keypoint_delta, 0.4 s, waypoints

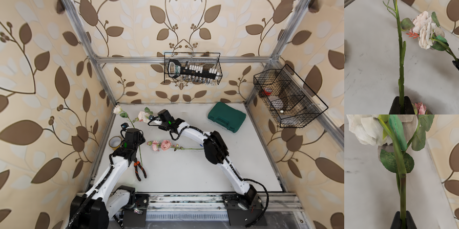R -83 806 611, -36 63 68, 35 -58 73, 3. L -219 739 447, -9 61 78, 87 -34 37, 2. Camera 905, -1 77 64, 100 1 0

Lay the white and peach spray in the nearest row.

R501489499499493506496498499 L500500500496502498504499502
